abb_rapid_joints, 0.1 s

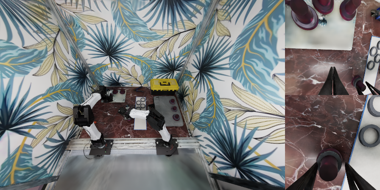R joints 61 120 87 -42 19 44, 259 67 40, 38 7 -92, 24 -97 2, 65. L joints 2 104 82 -46 14 -10, 421 276 107, 33 -23 -91, 9 -96 27, 0. Camera -110 -56 888, 62 -2 -79, -2 -100 2
T_ROB_R: MoveAbsJ [61.5,119.5,86.9,-41.9,18.7,44.3], vmax, fine, tool0;
T_ROB_R: g_MoveTo 64.5;
T_ROB_L: MoveAbsJ [1.7,104.5,81.9,-46.4,13.7,-9.7], vmax, fine, tool0;
T_ROB_L: g_MoveTo 0.0;

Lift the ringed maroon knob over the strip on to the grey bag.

T_ROB_R: MoveAbsJ [61.8,119.5,86.7,-41.0,17.5,44.5], vmax, fine, tool0;
T_ROB_R: g_MoveTo 63.6;
T_ROB_L: MoveAbsJ [3.9,110.8,90.8,-47.6,10.2,-3.9], vmax, fine, tool0;
